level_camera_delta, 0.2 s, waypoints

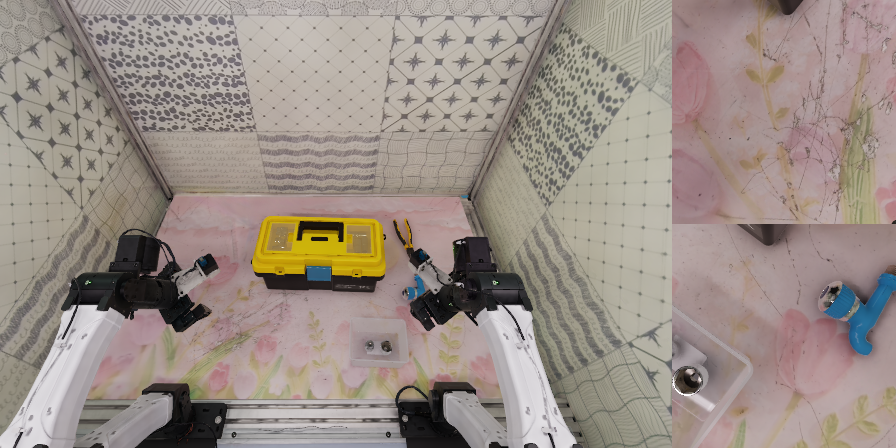R 218 674 342, -20 90 38, 82 -5 57, 92. L -320 669 349, 24 88 41, 62 19 -76, 91. Camera 873, 0 76 65, 100 0 0

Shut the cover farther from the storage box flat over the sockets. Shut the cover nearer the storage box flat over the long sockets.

R506496494505502499501 L494496495505497500501
